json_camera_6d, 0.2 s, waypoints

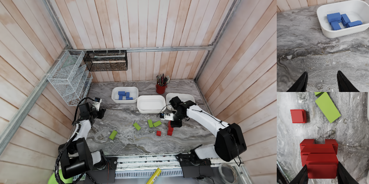R 247 229 836, -12 60 79, 21 -76 61, 47. L -284 135 893, 21 -18 96, 97 18 -18, 51. Camera 897, -2 -63 -78
{"right": {"position": [0.247, 0.229, 0.836], "rotation": [-0.970, -0.242, 0.036, 0.213, -0.760, 0.614], "gripper": 0.047}, "left": {"position": [-0.284, 0.135, 0.893], "rotation": [0.144, -0.966, -0.214, 0.966, 0.184, -0.180], "gripper": 0.051}}

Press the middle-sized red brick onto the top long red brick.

{"right": {"position": [0.248, 0.239, 0.848], "rotation": [-0.971, -0.232, 0.054, 0.213, -0.748, 0.629], "gripper": 0.001}, "left": {"position": [-0.284, 0.135, 0.893], "rotation": [0.144, -0.966, -0.214, 0.967, 0.184, -0.179], "gripper": 0.052}}
